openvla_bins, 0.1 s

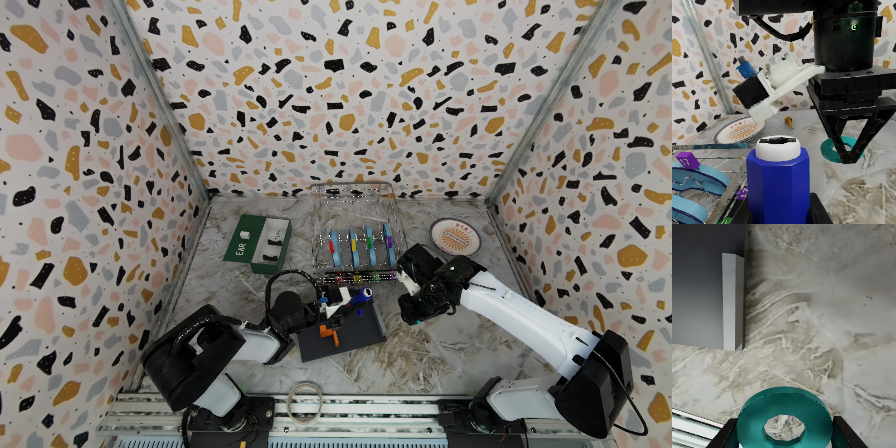R 200 231 761, -10 55 83, 94 -22 27, 51. L 59 184 733, 95 -26 18, 31 84 -44, 28. Camera 870, 2 -64 -77

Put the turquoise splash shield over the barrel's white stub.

116 113 115 131 121 134 122 128 128 128 128 128 128 44
